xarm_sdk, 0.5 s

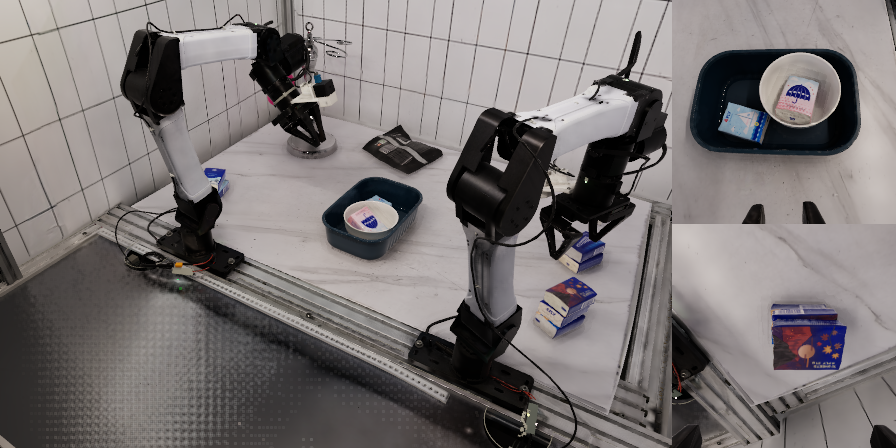R 181 -390 196, 0 0 -100, 87 -50 0, 88. L 245 153 211, 6 -67 -74, -100 -2 -7, 21. Camera -589 -391 718, 69 41 -59, 52 -86 1
right.set_servo_cartesian([180.8, -390.4, 196.3, 179.9, 0.2, 60.3])
right.set_gripper_position(838)
left.set_servo_cartesian([244.8, 153.2, 211.2, -174.9, -42.2, -92.5])
left.set_gripper_position(195)

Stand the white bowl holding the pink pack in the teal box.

right.set_servo_cartesian([180.7, -390.4, 196.4, 180.0, 0.2, 60.3])
right.set_gripper_position(847)
left.set_servo_cartesian([248.9, 165.1, 246.7, -180.4, -49.6, -80.0])
left.set_gripper_position(205)
